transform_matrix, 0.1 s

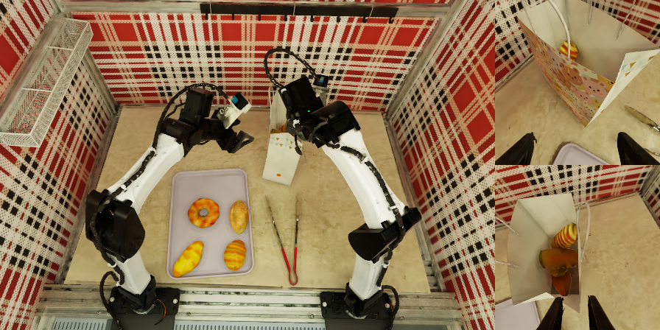R 404 -144 349, 69 -18 -70, -28 -96 -3, 21. L 427 32 276, 43 -71 -56, -85 -53 2, 74. Camera -125 15 970, 53 0 -85, 2 -100 1
right matrix: 0.668 -0.278 0.690 0.404 -0.215 -0.960 -0.179 -0.144 0.712 -0.029 -0.701 0.349; gripper: 0.021
left matrix: 0.310 -0.848 0.429 0.427 -0.462 -0.529 -0.712 0.032 0.831 0.022 -0.556 0.276; gripper: 0.074

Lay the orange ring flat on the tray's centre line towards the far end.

right matrix: 0.687 -0.281 0.670 0.395 -0.200 -0.960 -0.197 -0.140 0.699 0.001 -0.715 0.351; gripper: 0.022
left matrix: 0.356 -0.842 0.406 0.400 -0.533 -0.540 -0.651 0.045 0.767 0.015 -0.641 0.247; gripper: 0.073
